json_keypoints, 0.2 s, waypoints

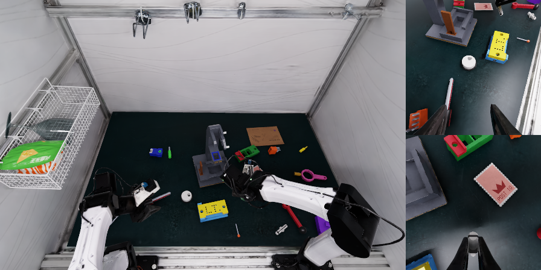R 265 -130 82, 51 -18 -84, -20 -98 9, 11. L 190 225 123, 36 -67 -65, -88 -48 0, 59. Camera -121 56 877, 64 -1 -77, -1 -100 1
{"right": {"points": [204.2, -107.8, 182.6, 268.2, -114.5, 80.1, 262.0, -144.7, 82.9]}, "left": {"points": [146.3, 305.0, 201.2, 154.8, 205.7, 123.5, 224.4, 243.4, 123.4]}}

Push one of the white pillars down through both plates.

{"right": {"points": [177.3, -83.8, 183.7, 263.8, -88.4, 100.1, 261.7, -108.2, 101.3]}, "left": {"points": [146.1, 305.0, 201.0, 154.4, 205.5, 123.4, 224.4, 243.4, 123.1]}}
